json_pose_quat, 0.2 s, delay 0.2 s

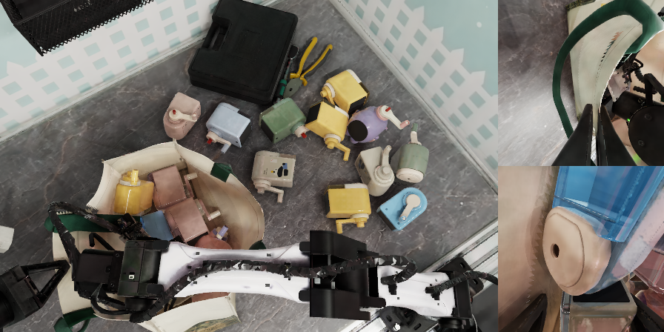R 306 91 51, 15 0 -99, 11 -99 1, 76. L 369 210 187, 22 -76 -61, -23 -65 72, 3. Camera 160 1 820, 29 -18 -94, -53 -85 0
{"right": {"position": [0.306, 0.091, 0.051], "rotation": [0.003, 0.995, 0.057, 0.076], "gripper": 0.076}, "left": {"position": [0.369, 0.210, 0.187], "rotation": [0.414, 0.896, -0.059, 0.148], "gripper": 0.003}}

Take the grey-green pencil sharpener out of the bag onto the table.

{"right": {"position": [0.312, 0.088, 0.046], "rotation": [0.002, 0.996, 0.044, 0.083], "gripper": 0.062}, "left": {"rotation": [0.414, 0.896, -0.060, 0.147], "gripper": 0.000}}
